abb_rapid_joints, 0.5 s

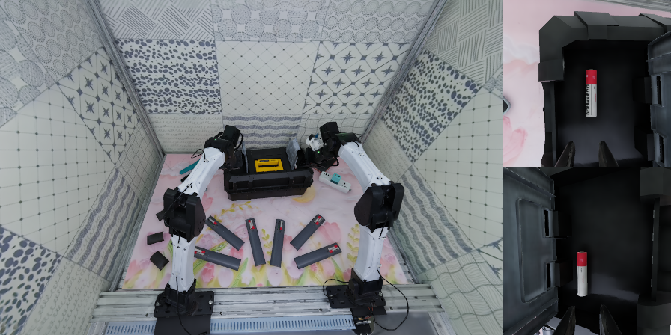R joints 6 120 119 -65 -23 13, 483 -177 198, 32 45 -84, 6 -89 -45, 18. L joints -21 121 121 -62 -5 -23, 490 138 193, 45 -9 -89, 4 -99 12, 18. Camera -112 91 877, 65 -4 -76, -4 -100 2
T_ROB_R: MoveAbsJ [6.5,119.8,119.2,-64.7,-23.4,12.6], vmax, fine, tool0;
T_ROB_R: g_MoveTo 17.8;
T_ROB_L: MoveAbsJ [-21.1,120.8,120.6,-61.9,-5.2,-22.8], vmax, fine, tool0;
T_ROB_L: g_MoveTo 18.0;

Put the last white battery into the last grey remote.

T_ROB_R: MoveAbsJ [7.0,120.5,119.3,-61.1,-21.8,12.7], vmax, fine, tool0;
T_ROB_R: g_MoveTo 18.1;
T_ROB_L: MoveAbsJ [-20.2,122.1,122.0,-58.1,-4.7,-22.4], vmax, fine, tool0;
T_ROB_L: g_MoveTo 18.3;
